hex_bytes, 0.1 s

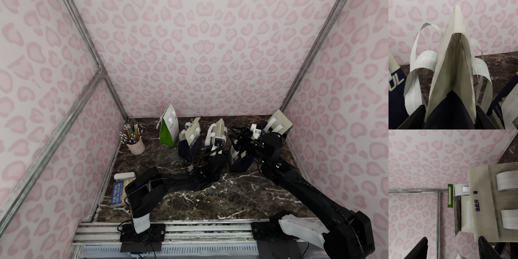R 159 578 458, -63 9 77, 9 99 -5, 53. L 103 695 463, 17 20 96, 98 3 -18, 53. Camera 893, -1 77 64, 100 1 0

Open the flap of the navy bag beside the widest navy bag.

8008008008008008006628317B57BB7A180580187D
